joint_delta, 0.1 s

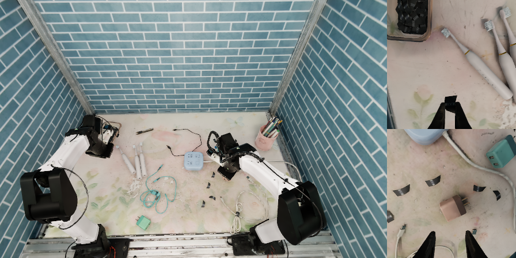R joints 22 82 58 -51 7 -28, 278 -211 99, 27 -1 -96, 73 -65 21, 37. L joints 6 96 75 -51 -2 15, 369 346 121, 31 7 -95, -15 -98 -12, 13. Camera -133 -47 881, 65 -2 -76, -3 -100 0

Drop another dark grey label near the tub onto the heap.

R597561522386446465499 L550641650586509359487
